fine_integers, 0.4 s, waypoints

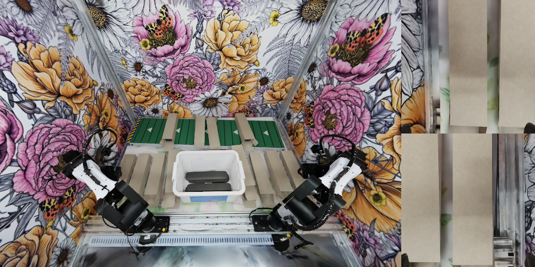R 187 -483 160, 45 1 -89, -1 -100 -1, 94. L 184 490 168, 40 6 -92, -1 -100 -7, 94. Camera -176 30 853, 67 2 -74, 0 -100 -3
18696,-48261,15968,-30462,208,-7229,9409,18364,48969,16850,-30065,355,-6220,9441

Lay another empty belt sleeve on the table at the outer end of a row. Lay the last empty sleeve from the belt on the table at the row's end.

done
